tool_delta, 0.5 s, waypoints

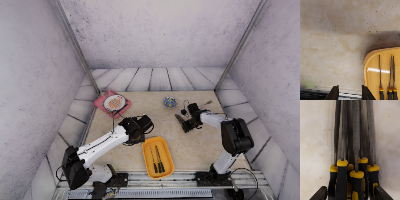R 272 857 475, -11 97 21, 89 0 45, 58. L -95 727 319, -7 97 24, 99 5 11, 28. Camera 888, -1 75 66, 100 1 0

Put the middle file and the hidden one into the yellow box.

R500500500500500500501 L578433503490515518501
